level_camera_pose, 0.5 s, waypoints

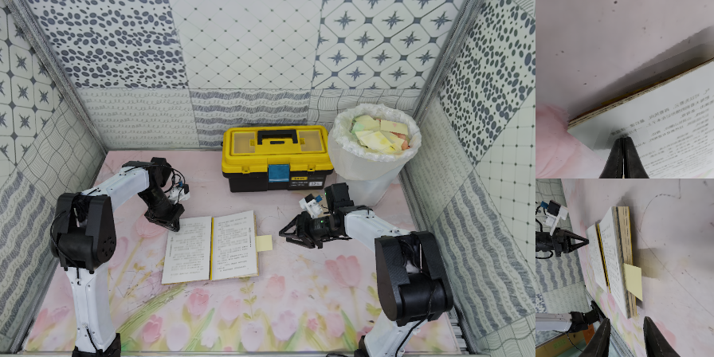R 54 791 435, -81 57 11, 57 82 -8, 30. L -288 857 499, 20 97 -12, 91 -23 -34, 0. Camera 884, 0 78 63, 100 0 0
R513698359419557511557582492030 L428714375520597488591477466000

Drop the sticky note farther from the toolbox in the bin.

R510701359414551510551586494030 L429718374520597487591477466000
